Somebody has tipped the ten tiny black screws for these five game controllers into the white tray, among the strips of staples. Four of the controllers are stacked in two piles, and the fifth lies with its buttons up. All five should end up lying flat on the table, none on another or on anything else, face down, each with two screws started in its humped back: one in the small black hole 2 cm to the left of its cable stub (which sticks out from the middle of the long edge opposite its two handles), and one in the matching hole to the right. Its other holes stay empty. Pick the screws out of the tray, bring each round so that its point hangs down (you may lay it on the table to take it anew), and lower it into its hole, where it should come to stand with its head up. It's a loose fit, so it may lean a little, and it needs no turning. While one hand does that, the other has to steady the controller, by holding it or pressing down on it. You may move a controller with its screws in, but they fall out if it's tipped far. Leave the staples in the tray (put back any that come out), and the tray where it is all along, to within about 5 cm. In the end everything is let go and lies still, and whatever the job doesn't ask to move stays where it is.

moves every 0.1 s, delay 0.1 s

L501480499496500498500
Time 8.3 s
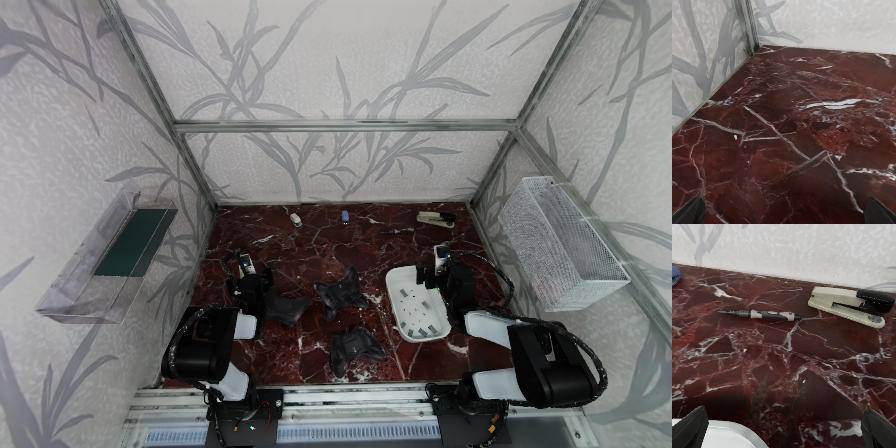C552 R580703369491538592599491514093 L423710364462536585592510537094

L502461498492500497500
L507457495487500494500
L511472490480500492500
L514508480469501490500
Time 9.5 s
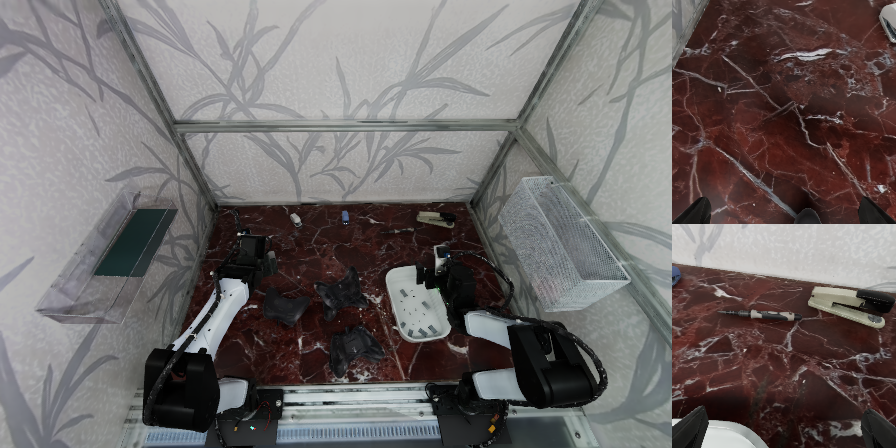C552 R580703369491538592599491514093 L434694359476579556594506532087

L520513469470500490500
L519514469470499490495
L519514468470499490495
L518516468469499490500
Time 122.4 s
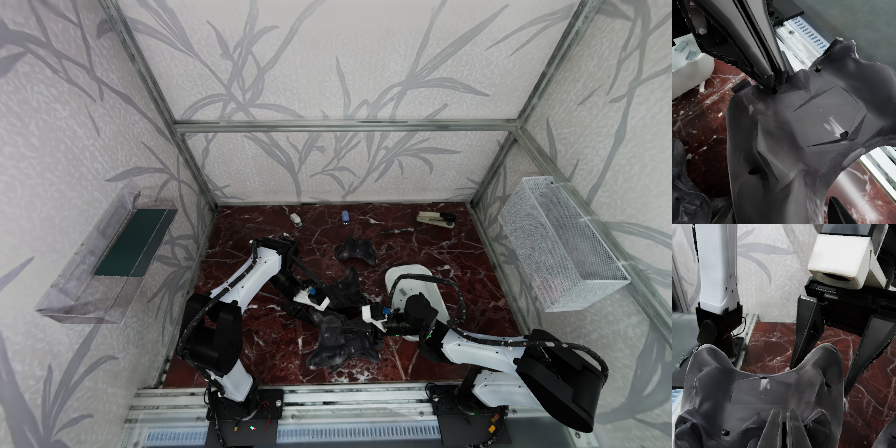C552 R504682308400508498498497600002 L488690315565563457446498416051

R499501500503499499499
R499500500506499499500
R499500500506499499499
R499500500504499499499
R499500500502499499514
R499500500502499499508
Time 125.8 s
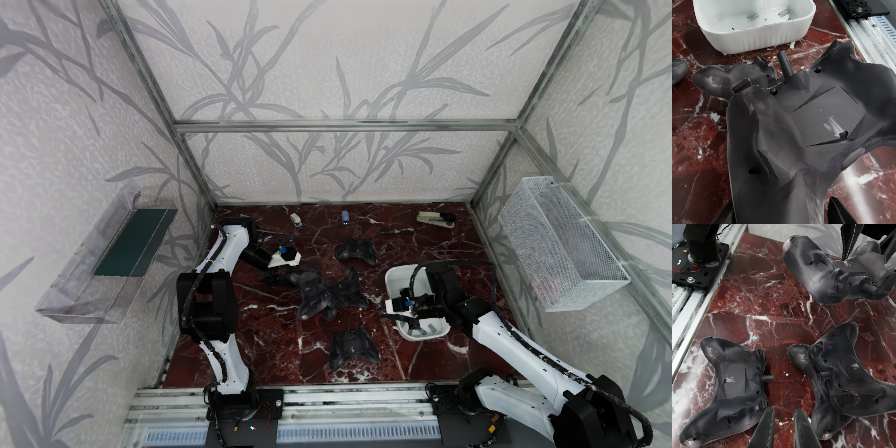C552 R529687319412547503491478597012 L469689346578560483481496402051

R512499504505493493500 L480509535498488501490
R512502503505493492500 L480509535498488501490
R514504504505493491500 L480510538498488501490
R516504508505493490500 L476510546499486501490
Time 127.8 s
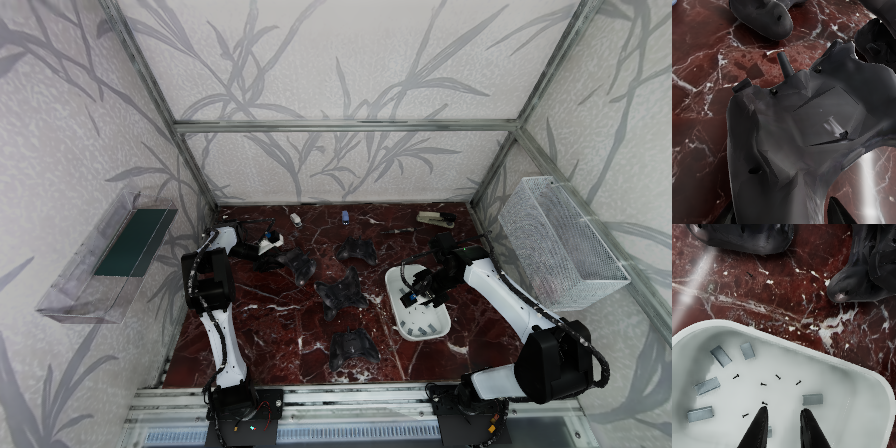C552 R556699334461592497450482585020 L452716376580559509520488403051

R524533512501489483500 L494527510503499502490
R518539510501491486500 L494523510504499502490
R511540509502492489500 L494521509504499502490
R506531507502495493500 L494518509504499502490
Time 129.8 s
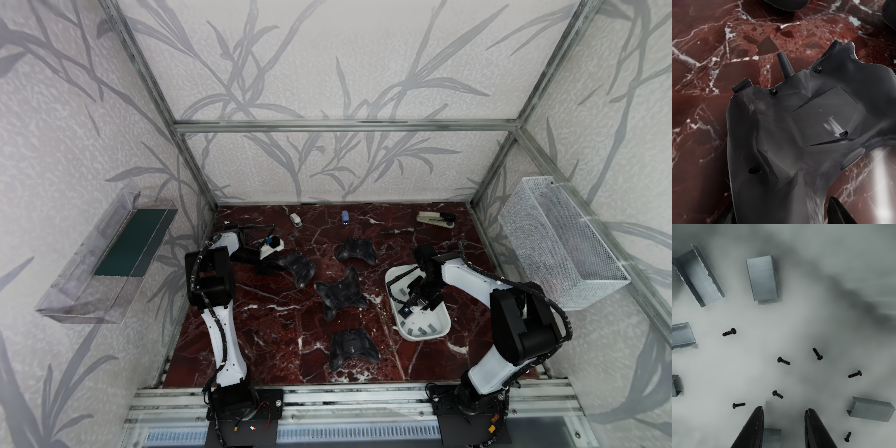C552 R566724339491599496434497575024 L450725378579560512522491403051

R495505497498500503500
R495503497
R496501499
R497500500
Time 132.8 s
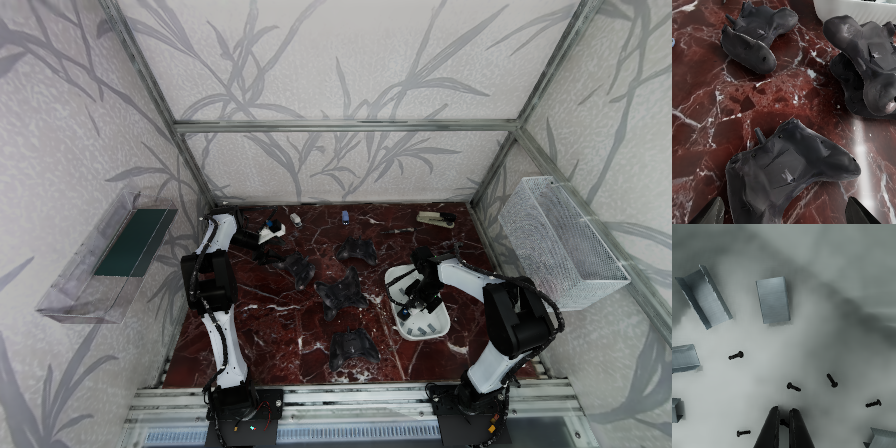C552 R565728337490599489434501575005 L456699374579561503511490401072

R501487501 L522490470505517511500
R501486501501505500497 L523496467504518512505
R501487499500509499497 L523499466504518512505
R501487498500511499497 L520499468504517512500
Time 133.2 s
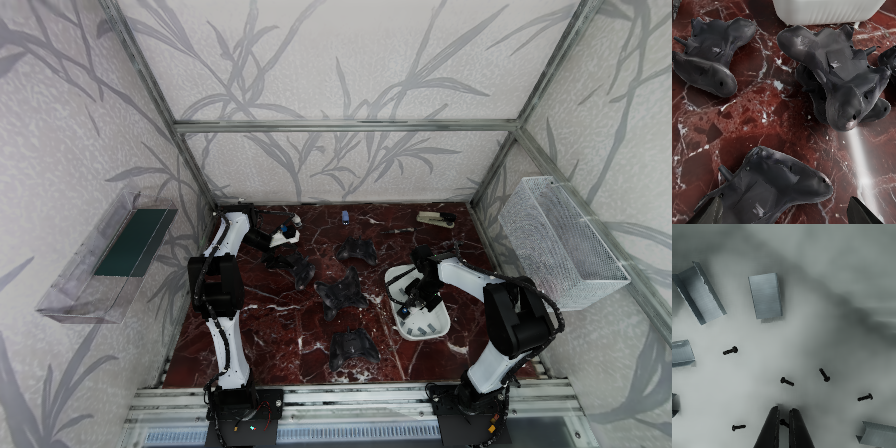C552 R564727338489599490435501576005 L466696366575566492495494400075

R501487498500515499497 L522497468505518512500
R501487499501518500497 L522497469506518512500
R501487499501518500497 L519498470506517511500
R501488499502519500497 L520499469505518512500
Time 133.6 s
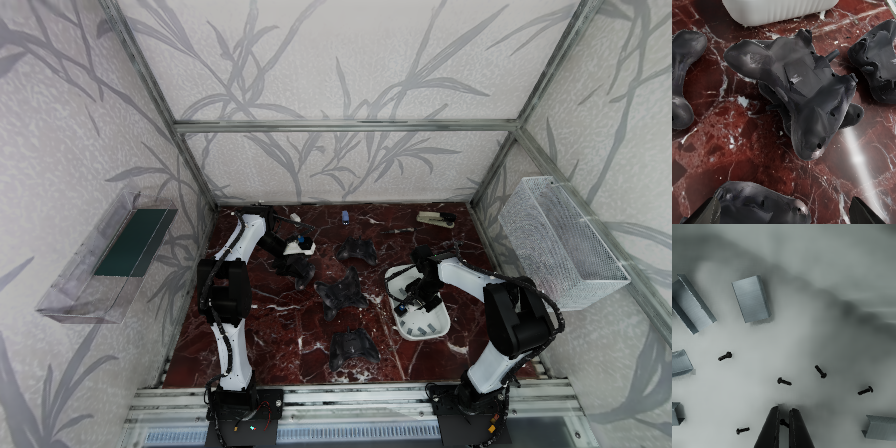C552 R565727338489599490444502583005 L476696357567571481477496403076

R501490499502521500497 L520499470506518512500
R501491498502519501497 L517499473505517512500
R501491500502522501497 L517504478506519512500
R501491501503523501497 L515508485506520513500
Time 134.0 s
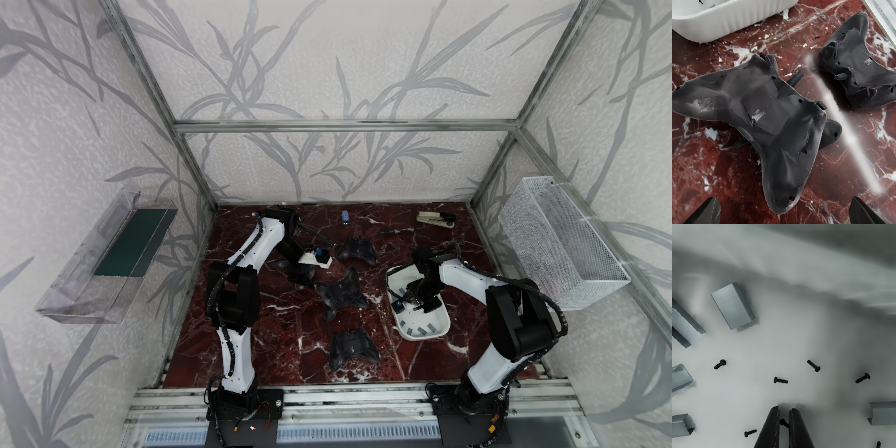C552 R565726338489599492459503591005 L486697349558577472461496408076

R500490502503519501497 L508507493506516511500
R499490501503521501497 L501506498504510509500
R499491502503523501497 L493508500501505507500
R500492501503526501497 L490508501500503506500
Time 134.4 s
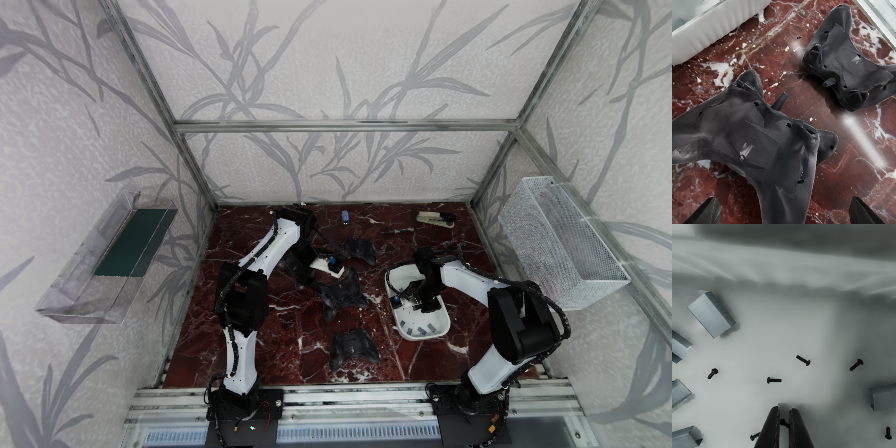C552 R565726338488599494476503597005 L492697345549581468448498414076

R500492502503527501497 L491507502501502506500
R500492503503528501497 L492506502501502505500
R499493504504529501497 L493505502501502504500
R500498504504525501497 L495503502
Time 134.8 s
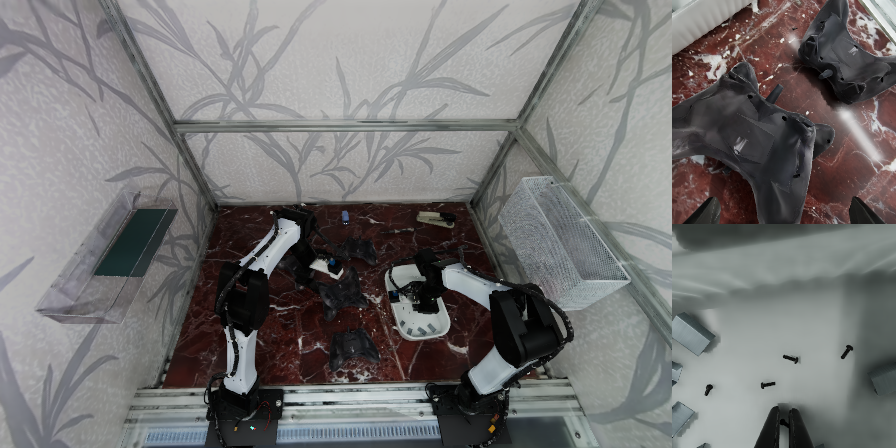C552 R566727337487599497500503600005 L491698345546583468447497415076

R500502503504522501497 L497502501
R500500504504515500497
R500500502503509500497
R501500502502506500497
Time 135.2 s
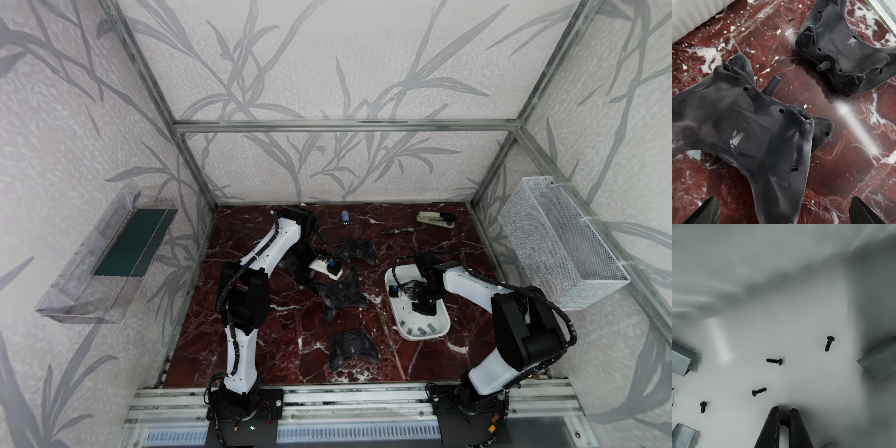C552 R566728338487599500519503598005 L490699346544584468446496416076

R502500501502504500497
R502500501503503500497
R501500501503502500497
hold
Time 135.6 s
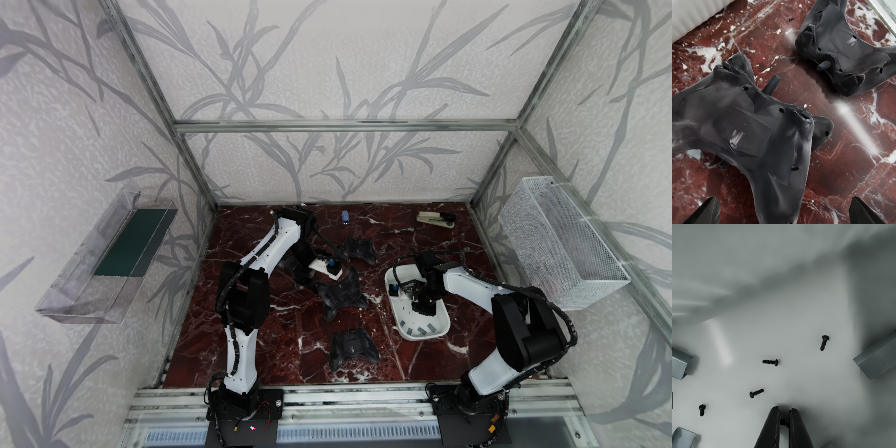C552 R566728338486599501521502598004 L490699346544584468446496416076

hold
R502500500501501499514
R502500500501501499509
R502500500501501499506
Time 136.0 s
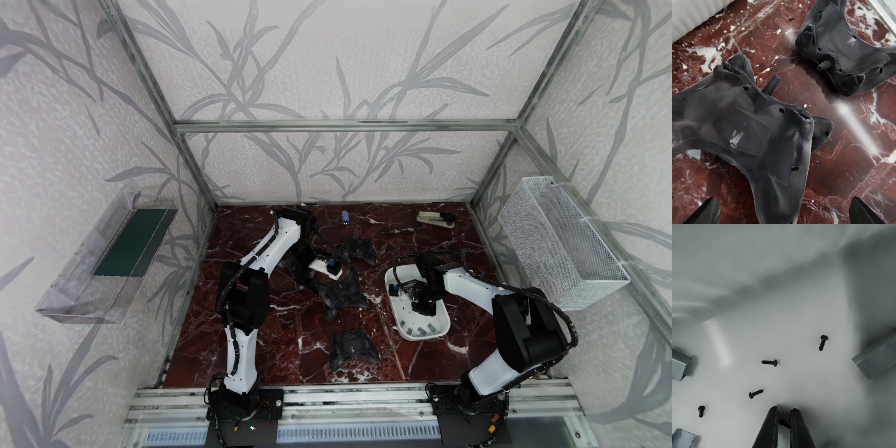C552 R566728338486599501522502598010 L490699346544584468446496416076

R502499501
R502499501
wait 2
R501494500
R501490500
R501487500
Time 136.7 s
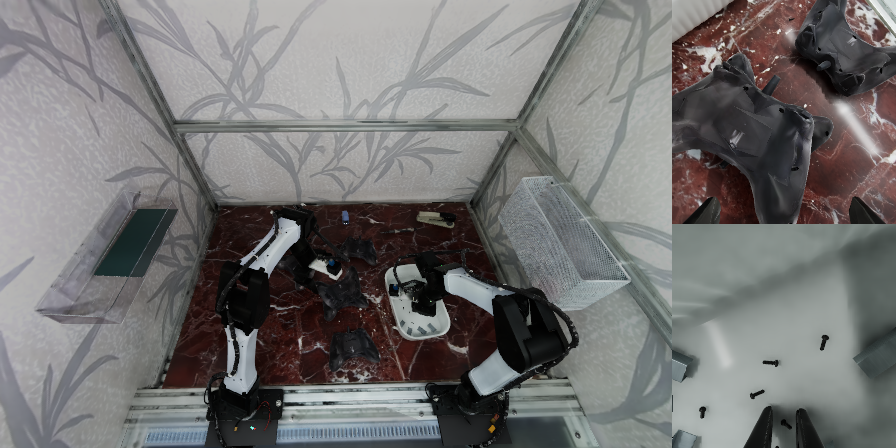C552 R566728338487599502523501597013 L490699346544584468446496416076

R499487501
R498486501501493501500
R496486501501486502500
R495487501502479502500
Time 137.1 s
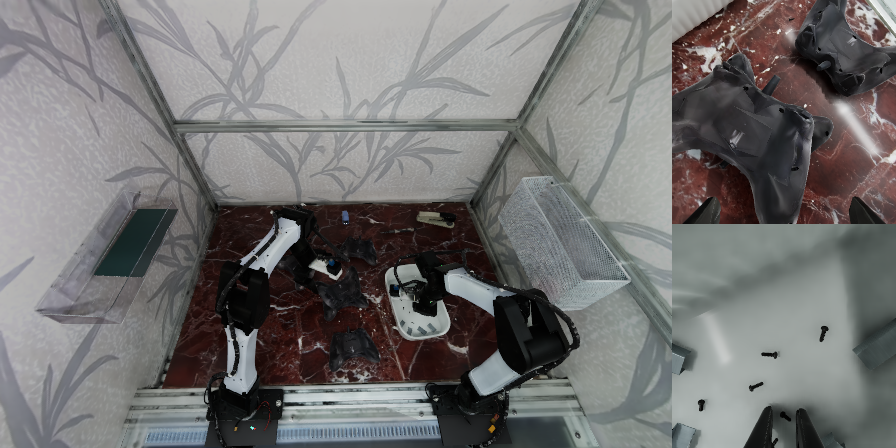C552 R567727338488599502521501598013 L490699346544584468446496416076

R494487503502474502500
R494488503502471502506
R493489503502470502506
R493491501501469502506
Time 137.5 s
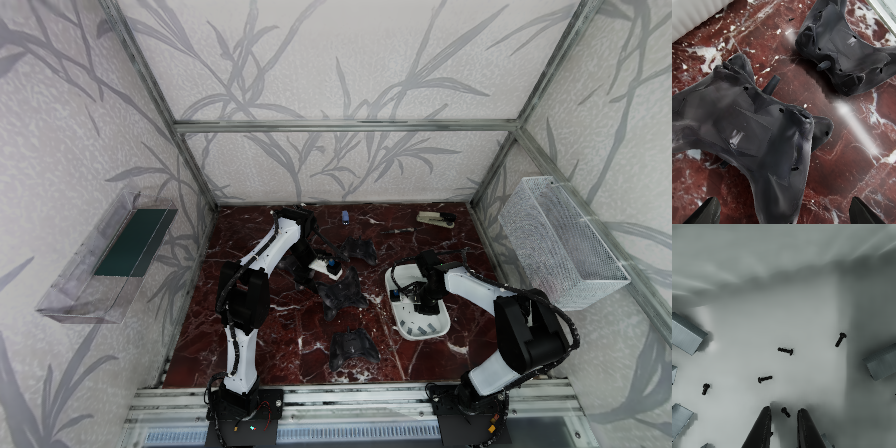C552 R566726338489599501500499600016 L490699346544584468446496416076

R493493499500469502500
R493494499500468502500
R493495498499468502500
R493497498499468502500
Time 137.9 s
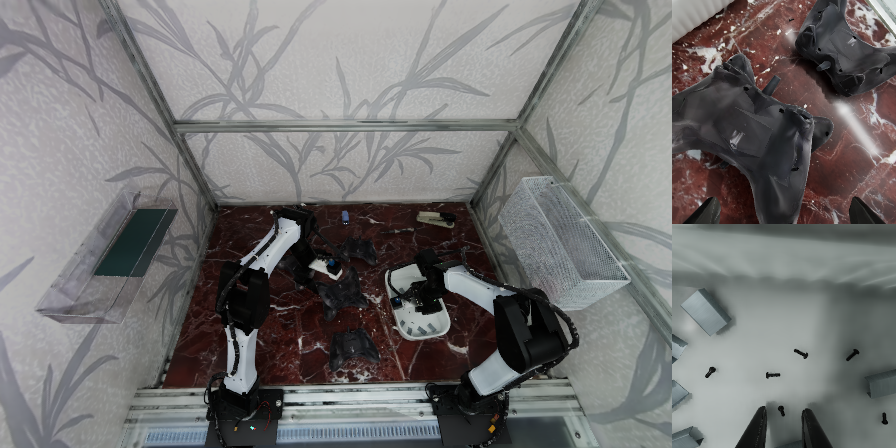C552 R566726338489599500474497596020 L490699346544584468446496416076

R493499498499468502500
R493498498499476502500
R494496499498484502500
R494495500498491502500
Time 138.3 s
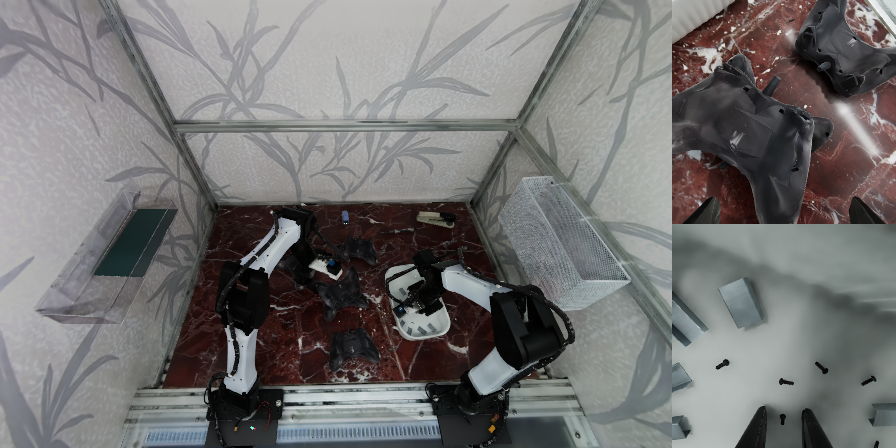C552 R565727337490599498451497587020 L490699346544584468446496416076

R495494500498494502500
R495494499498496502500
R495494499498497502500
R495495499498498502500
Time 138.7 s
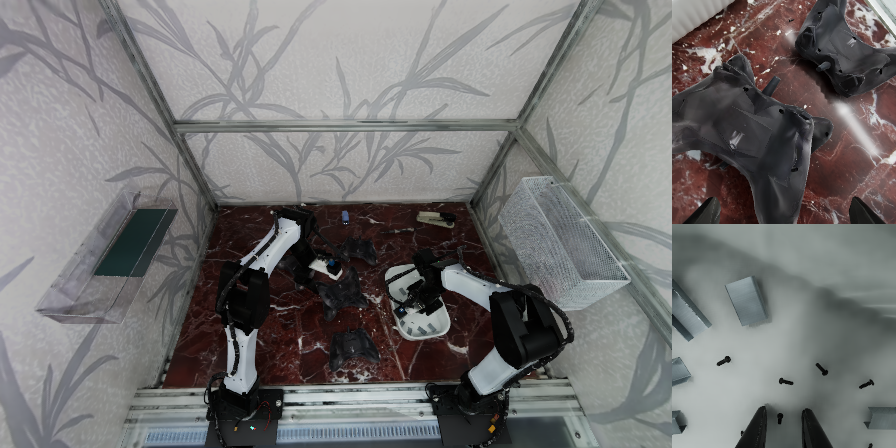C552 R565727338490599498447496585020 L490699345544583467446496416076

R496497498498498502500
R497499497
R499500497
hold
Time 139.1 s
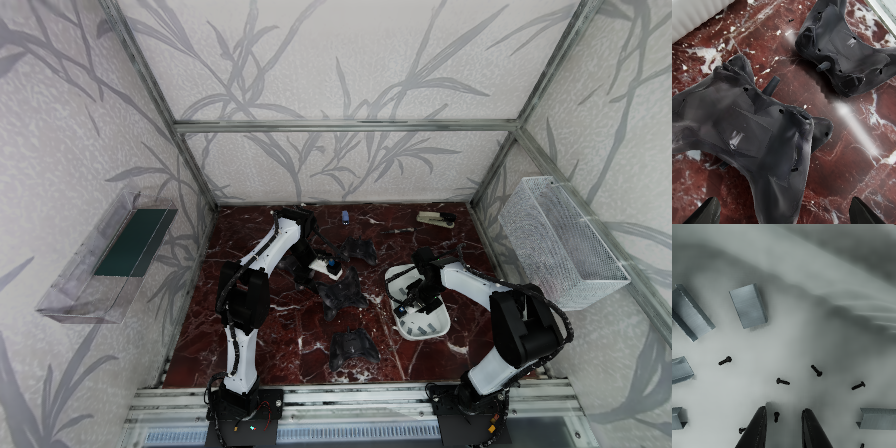C552 R564726337488599496445497583020 L490699345544583467446496416076

hold
hold
hold
R501502501499504500500 L500500500505499502500
R502503500498507499500 L500500499511499504500
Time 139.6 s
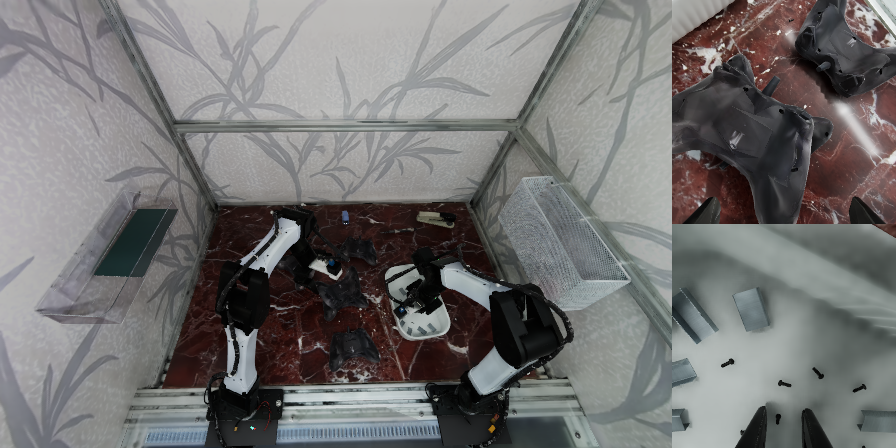C552 R564726337488599495445497583020 L490699345544583467446496416076

R502505500497509499492 L500499499516499506500
R503505500497511499492 L500495504522499507500
R502503501498509499495 L502508509518500506500
R502501502499507499500 L500525513513500505500
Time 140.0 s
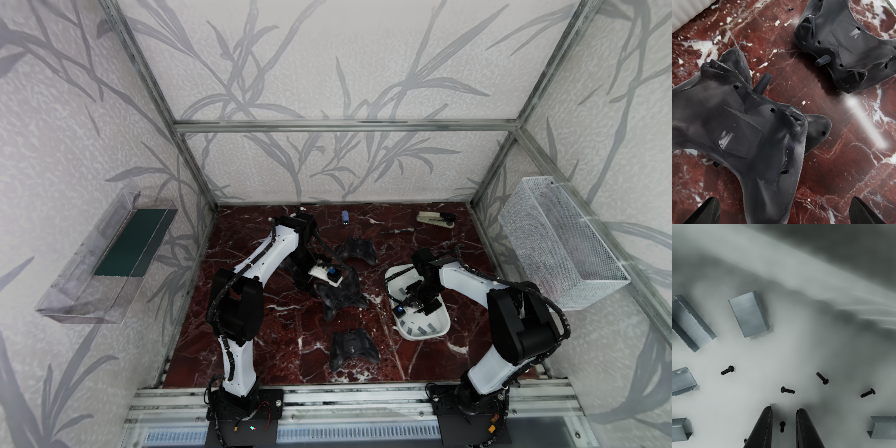C552 R564727336488599493449500586013 L489699343542587476447502415076

R501500502500505500500 L499536516508499504500
R501500502500504500500 L498540515506499504500
R501500502 L500533515506499503500
R501500502 L500527514505500503500
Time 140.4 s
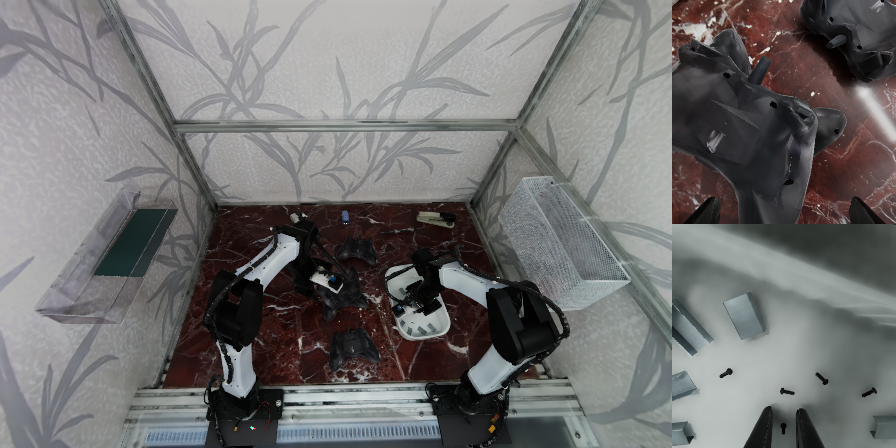C552 R564727336488599493452501588013 L489708343541589481447506415076

R501502502 L500517512504500503494
R501504502499501499500 L500511510504500503494
R501504502 L499509507503500503500
R501502502 L498508506502500504500
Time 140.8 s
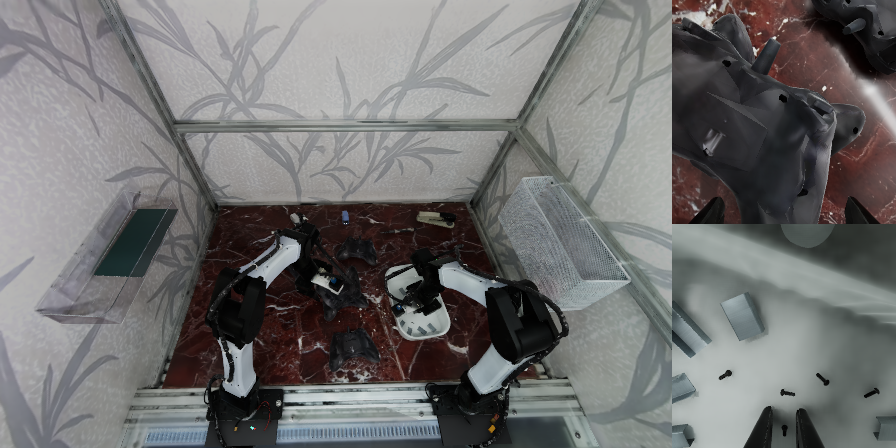C552 R564728336489599492454502589013 L490711345541589483447508416071

R501502501 L498508505502500504500
R501502501 L498508505502500504500
R501502501 L498507504501500503460
R501502501 L498505503501500502460
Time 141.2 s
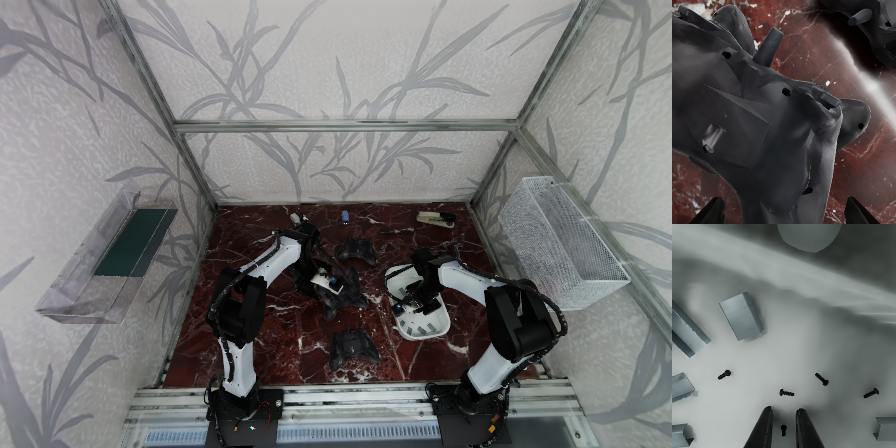C552 R564728337489599492454502589013 L489712346540590484447508416062

R501502501 L499502502500500501460
R501502501 L499502501500500501460
R501502501 L499502501500500501460
R501502501 L499502501500500501460
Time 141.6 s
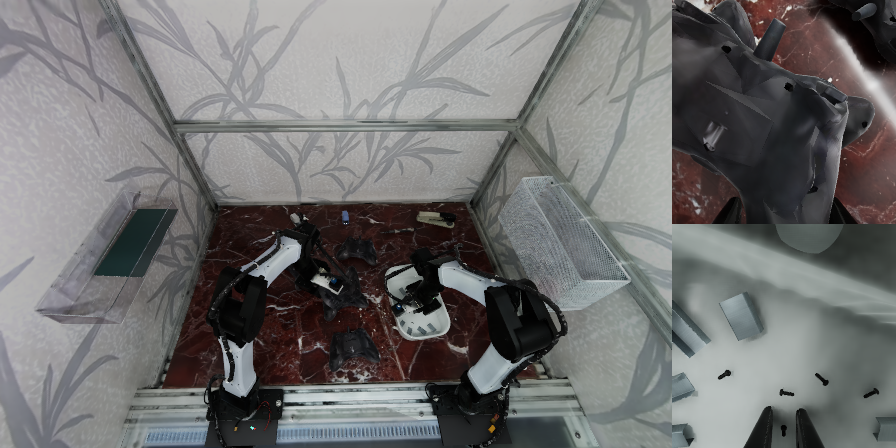C552 R564728337489599492454502589013 L489713346540590484447508416051

R501502501 L499502501
R501502501 L499502501
R501502501 L499487501
R501502501 L499472501500499501490
R501502501 L499460501
R501502501 L501449495500497499490
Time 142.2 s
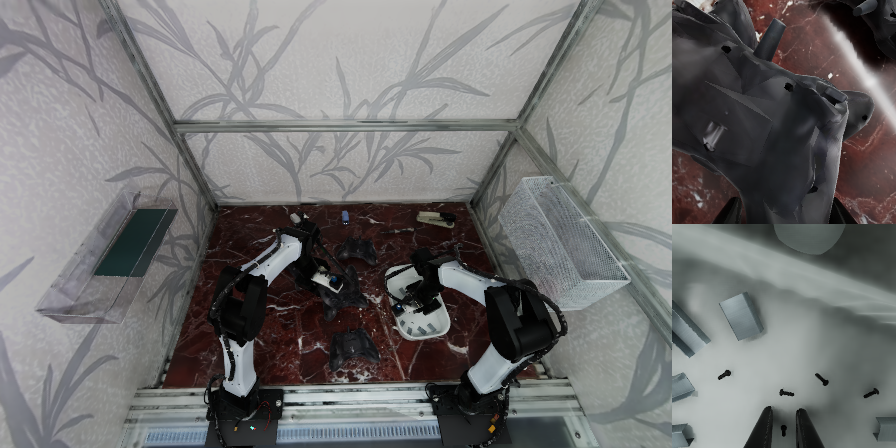C552 R564728337489599492454502589013 L488711348537592485447507415051

R501502500 L503442489498495496490
R501502500 L503441484498495495490
R501502500 L503444471498489493490
R501502500 L503447459499484492490
